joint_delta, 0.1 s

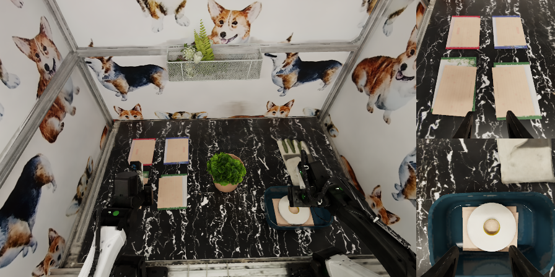R joints 14 56 46 -56 7 16, 223 -264 140, 41 -3 -91, -3 -100 1, 61. L joints -4 47 34 -30 -3 -3, 267 296 156, 72 1 -69, 1 -100 0, 41. Camera -121 66 894, 64 -1 -77, -2 -100 -1

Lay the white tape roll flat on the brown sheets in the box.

R493497511487482484500 L500500500500500500501
